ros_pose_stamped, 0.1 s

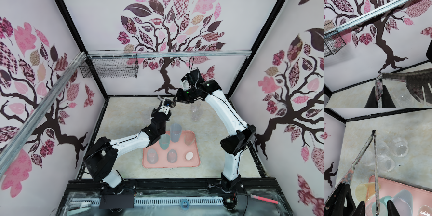R 402 -39 326, 40 52 -75, 19 -85 -49, 29. L 390 53 303, 100 -5 -1, -5 -93 -35, 5. Camera -138 47 896, 64 0 -77, -1 -100 -1
right_pose: {position: {x: 0.4021, y: -0.0387, z: 0.3258}, orientation: {x: -0.935, y: -0.037, z: -0.225, w: 0.271}}
right_gripper: {position: 0.0290}
left_pose: {position: {x: 0.3897, y: 0.0525, z: 0.3032}, orientation: {x: -0.695, y: 0.146, z: -0.696, w: 0.108}}
left_gripper: {position: 0.0054}

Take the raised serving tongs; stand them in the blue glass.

right_pose: {position: {x: 0.3838, y: -0.0805, z: 0.3430}, orientation: {x: -0.904, y: -0.117, z: -0.313, w: 0.268}}
right_gripper: {position: 0.0300}
left_pose: {position: {x: 0.3743, y: 0.0452, z: 0.3338}, orientation: {x: -0.776, y: 0.165, z: -0.605, w: 0.070}}
left_gripper: {position: 0.0000}
